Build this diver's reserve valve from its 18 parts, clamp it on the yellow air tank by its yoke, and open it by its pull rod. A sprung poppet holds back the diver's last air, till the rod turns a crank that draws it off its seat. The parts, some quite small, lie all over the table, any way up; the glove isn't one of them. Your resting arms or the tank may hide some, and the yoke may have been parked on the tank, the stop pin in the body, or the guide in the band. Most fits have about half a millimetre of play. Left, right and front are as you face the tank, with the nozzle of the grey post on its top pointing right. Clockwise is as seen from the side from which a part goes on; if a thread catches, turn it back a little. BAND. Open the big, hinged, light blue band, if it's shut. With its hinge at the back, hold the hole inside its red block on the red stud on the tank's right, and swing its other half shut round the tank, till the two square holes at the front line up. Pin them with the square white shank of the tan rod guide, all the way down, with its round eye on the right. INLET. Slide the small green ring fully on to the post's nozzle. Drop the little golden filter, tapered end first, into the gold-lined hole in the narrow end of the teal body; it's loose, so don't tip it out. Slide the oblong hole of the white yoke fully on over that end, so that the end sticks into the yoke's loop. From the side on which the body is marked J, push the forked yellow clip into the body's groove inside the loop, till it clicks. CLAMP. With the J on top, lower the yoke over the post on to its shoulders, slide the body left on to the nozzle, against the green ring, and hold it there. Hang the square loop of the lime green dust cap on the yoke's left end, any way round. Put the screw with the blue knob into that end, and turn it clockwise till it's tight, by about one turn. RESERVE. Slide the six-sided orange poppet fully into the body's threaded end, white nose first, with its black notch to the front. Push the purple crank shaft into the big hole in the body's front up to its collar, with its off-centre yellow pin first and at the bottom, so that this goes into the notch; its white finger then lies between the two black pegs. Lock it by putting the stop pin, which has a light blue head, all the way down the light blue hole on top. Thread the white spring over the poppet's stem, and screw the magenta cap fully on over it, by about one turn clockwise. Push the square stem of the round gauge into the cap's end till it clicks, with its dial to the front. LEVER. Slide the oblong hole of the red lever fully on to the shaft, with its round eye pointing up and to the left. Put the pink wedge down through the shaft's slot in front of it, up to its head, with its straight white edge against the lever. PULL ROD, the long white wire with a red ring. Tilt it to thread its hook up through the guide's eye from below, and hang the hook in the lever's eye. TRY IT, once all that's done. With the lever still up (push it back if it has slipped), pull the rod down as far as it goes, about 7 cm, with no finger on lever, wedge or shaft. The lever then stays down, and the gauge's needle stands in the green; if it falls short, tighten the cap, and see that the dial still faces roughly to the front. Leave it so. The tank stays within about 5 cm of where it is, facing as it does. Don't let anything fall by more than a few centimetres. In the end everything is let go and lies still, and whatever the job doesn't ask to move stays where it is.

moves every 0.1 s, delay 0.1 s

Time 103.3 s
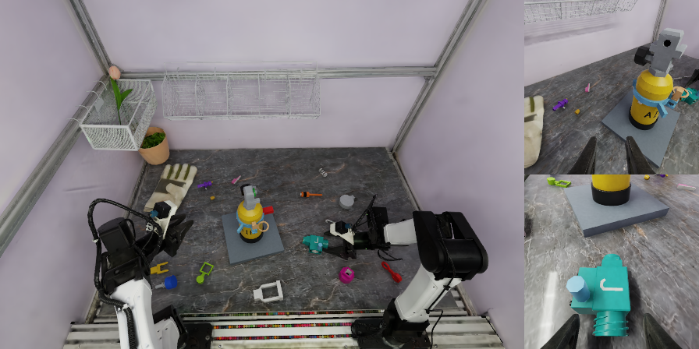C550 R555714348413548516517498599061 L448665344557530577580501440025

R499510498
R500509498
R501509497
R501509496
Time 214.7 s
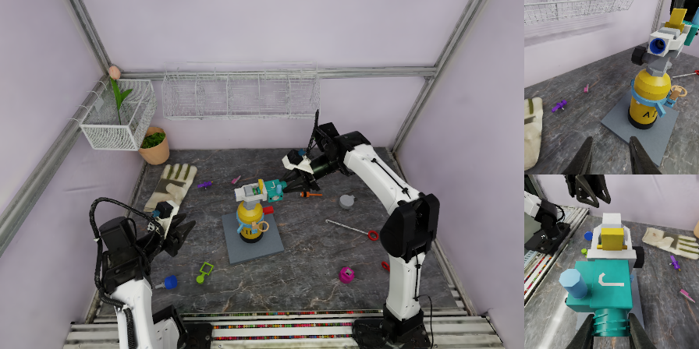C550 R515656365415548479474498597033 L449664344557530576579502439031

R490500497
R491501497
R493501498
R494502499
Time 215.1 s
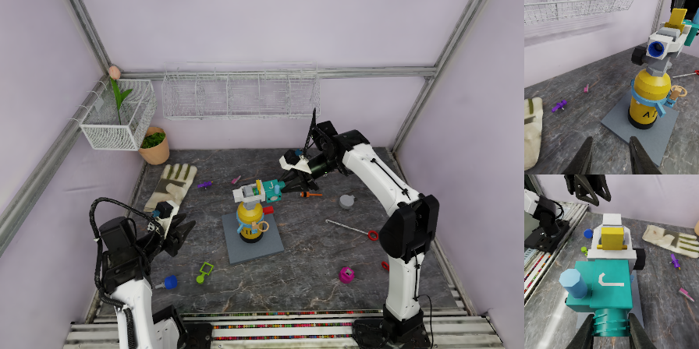C550 R514655364417551479474498597033 L449664344557530576579502439031

R494502499
R494502499
R494502499
R494502499
R495502499
R497502500
R497502500
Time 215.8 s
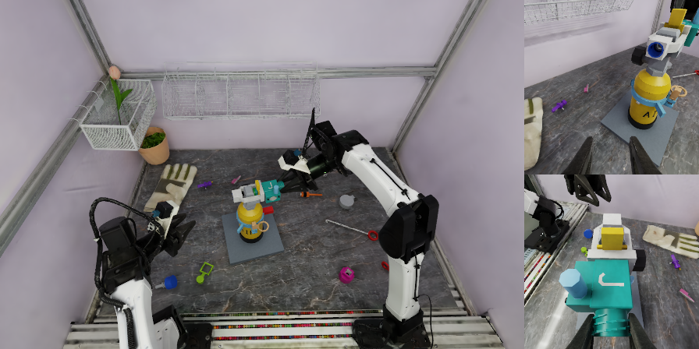C550 R513655364417551479474498597033 L449664344557530576579502439031

R497502500
R497502500
R497502500
R497501500
R497501500
R497501500 L502515498489497498500
R497501500 L504530496478494496500
R497501500 L508550488463491499518
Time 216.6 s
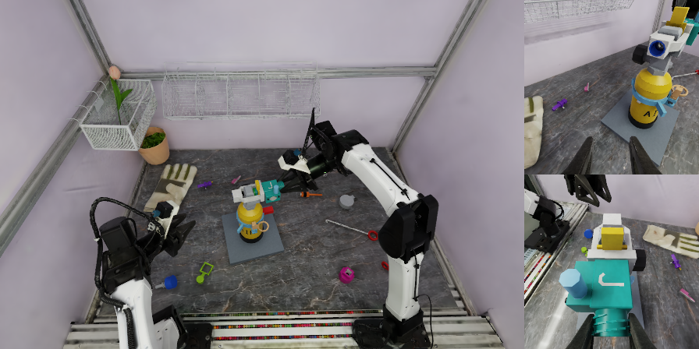C550 R513655364417551479474498597033 L449666344557533576580501440031

R497501500 L509563481453488502518
R497501500 L507571466445487511510
R497501500 L502576453441486519500
R497501500 L491570443445488529500
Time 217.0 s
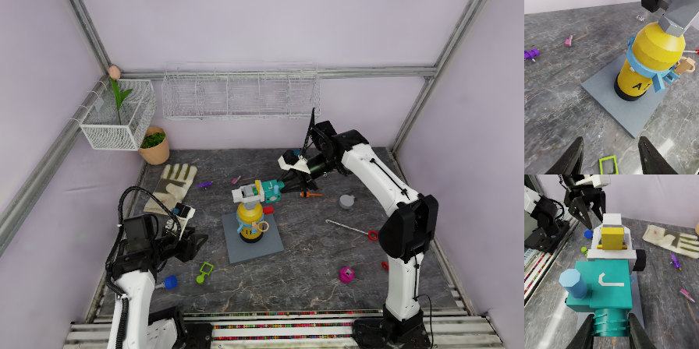C550 R513655364417551479474498597033 L455682339552563557583479448049

R497501500 L482564438449491537500
R497501500 L476551445461494537500
R497501500 L475539455472498535500
R497501500 L476529471483498527500
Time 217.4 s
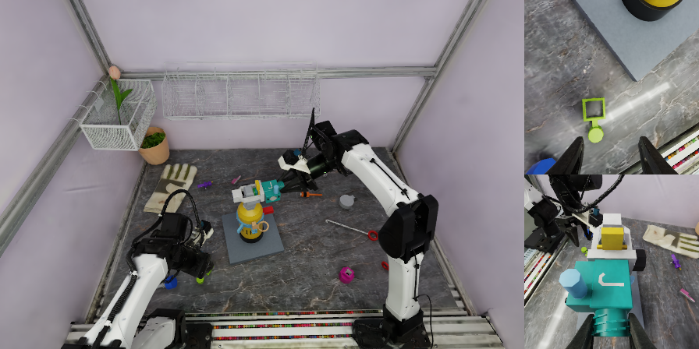C550 R513655364417551479474498597033 L455701323526594520589484458049

R497502500 L480525480489498521500
R497501500 L484519485492497513500
R497501500 L489512489495497508500
R497501500 L492507492497497505500
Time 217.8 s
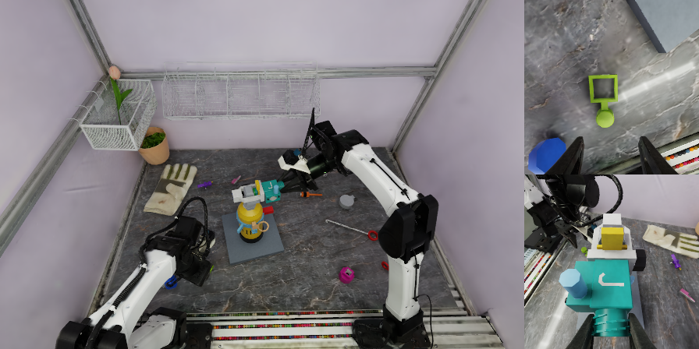C550 R513655364417551479474498597033 L452707319509599510591496458049

R497501500 L494506492497498504500
R497501500 L495506491496499503500
R497501500 L496506491496499503500
R497501500 L497505492496499502500
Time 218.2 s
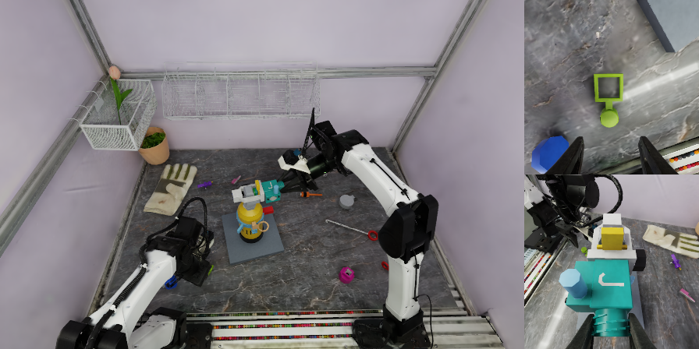C550 R513655364417551479474498597033 L451707319507599511592498460049

R497501500 L498503493497500501500
R497501500 L498502495
R497501500 L499501496
R497501500 L499500498
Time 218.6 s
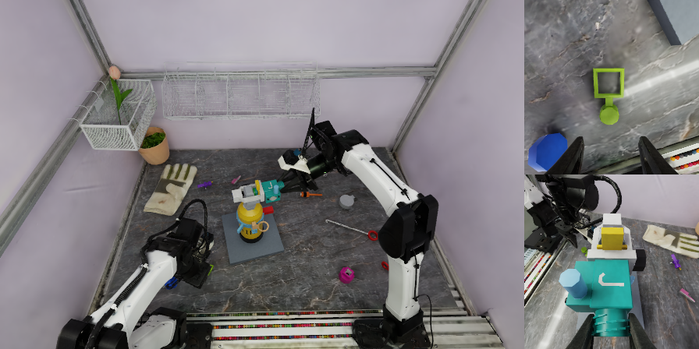C550 R513655364417551479474498597033 L450708317505599509592498460049

R497501500
R497501500
R497501500
R497501500
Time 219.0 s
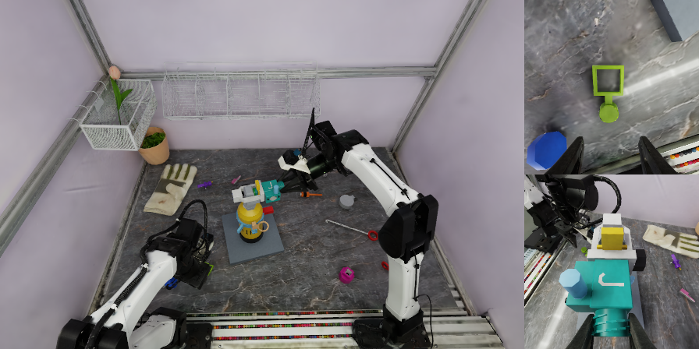C550 R513655364417551479474498597033 L450708317505600508592498460049

R497501500 L501507502502500503500
R497501500 L501513503503499505500
R497501500 L501518504504499506500
R497502500 L500517508504498504500
R497501500 L500512511505497502500
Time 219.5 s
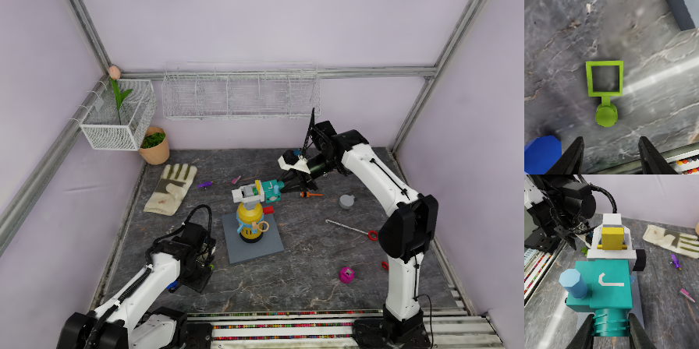C550 R513655364417551479474498597033 L450713315501600507591502458049

R497501500 L500510512505497501500
R497501500 L500508511505497500500
R497501500 L500508509504497500500
R497501500 L500505508503497500500
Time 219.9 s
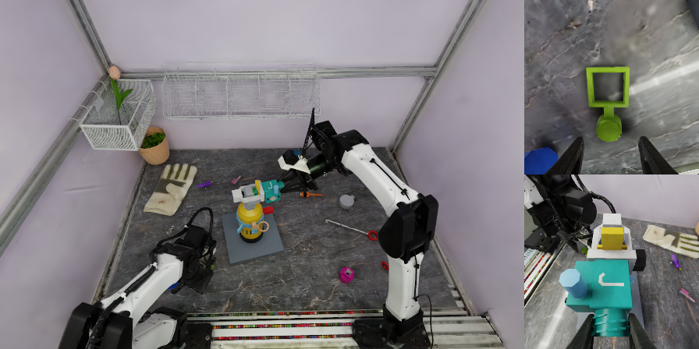C550 R513655364417551479474498597033 L450716316499600508591504459049

R497501500 L500506508503498500500
R497501500 L500507507503498500500
R497501500 L500508506503498500500
R497501500 L500505506503498500500
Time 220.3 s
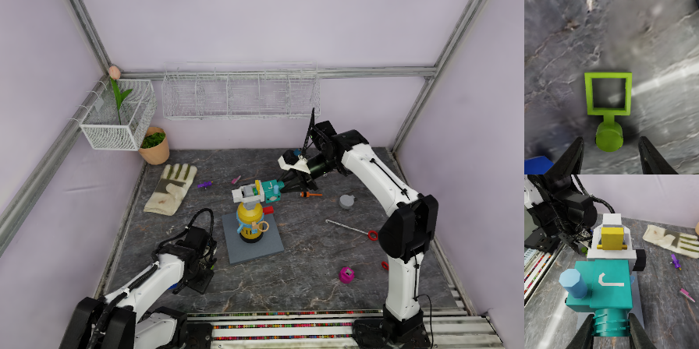C550 R513655364417551479474498597033 L450719316499600509591504460049

R497501500 L500502507503498500500
R497501500 L501500507503498500500
R497501500 L500500506
R497501500 L500500505
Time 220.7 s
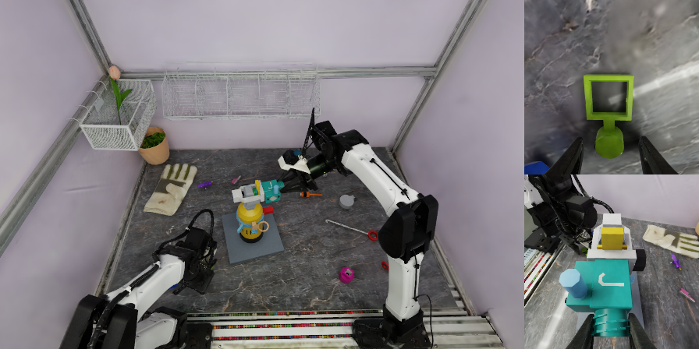C550 R513655364417551479474498597033 L450720317499600510591504460049

R497501500 L500500505
R497501500 L500500504
R497501500 L500500503
R497501500
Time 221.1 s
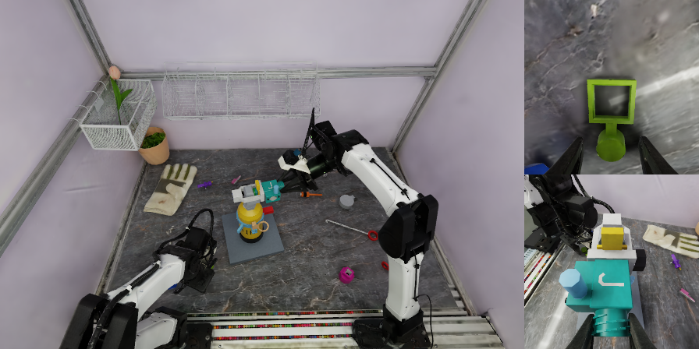C550 R513655364417551479474498597033 L450720318499599511592505461049

R497501500
R497501500
R497501500
R497501500
R497501500 L500500499500501500460
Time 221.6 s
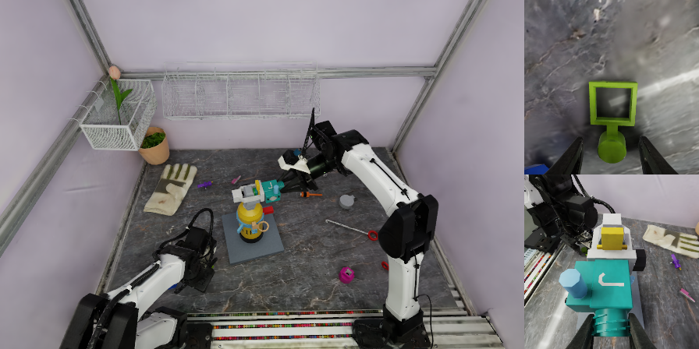C550 R513655364417551479474498597033 L450720318499599511592505461049

R497501500 L500500499500501500460
R497501500 L500500499500501500470
R497501500 L500500499500501500478
R497501500 L500500499500501500478
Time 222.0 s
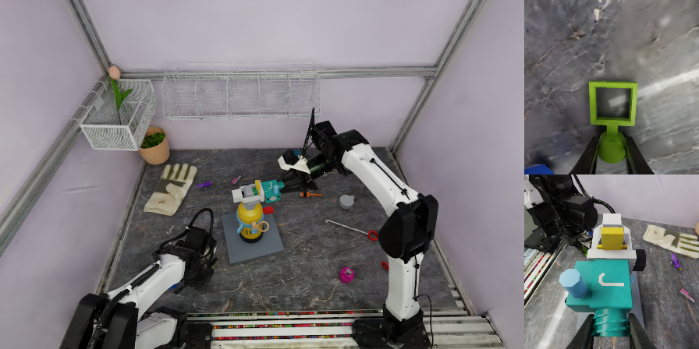C550 R513655364417551479474498597033 L450720318499599511592505461023

R497501500 L500500500500500500478
R497501500 L501490497499500499490
R497501500 L502480496498500499490
R497501500 L502473498
R497501500 L502470503501499499490
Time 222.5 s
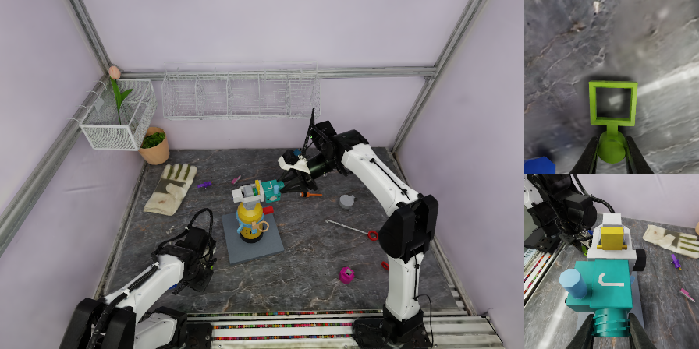C550 R513655364417551479474498597033 L449717317499599511592505461023

R497501500 L501479502
R497501500 L501489498
R497501500 L501494497
R497501500 L501495500
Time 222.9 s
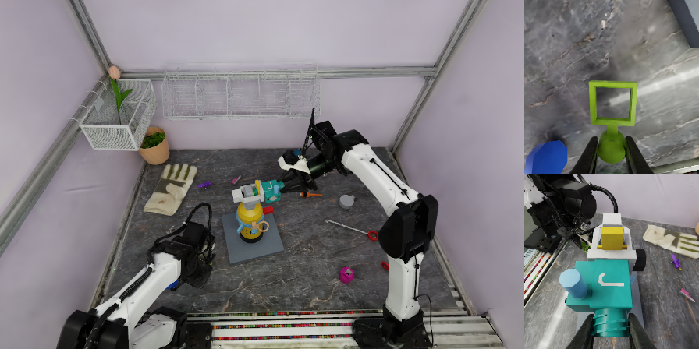C550 R513655364417551479474498597033 L449712318499599511592506461023

R497501500 L502495502
R497501500 L502495503
R497501500 L503495503
R497501500 L502496502
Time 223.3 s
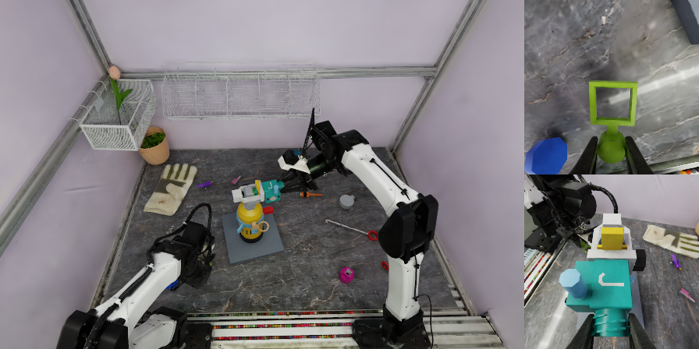C550 R513655364417551479474498597033 L449712317499599511592505462023

R497501500 L501498501
R497501500
R497501500
R497501500
R497501500 L507492506502495494490
R497501500 L514484512504490488490
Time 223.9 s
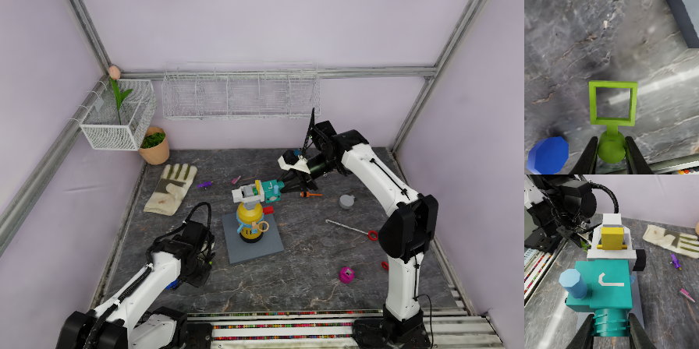C550 R513655364417551479474498597033 L450711318499599511593505463023

R497501500 L526473527509481476490
R497501500 L534468538512474467490
R497501500 L538467544513470458490
R497501500 L541466548513469452490
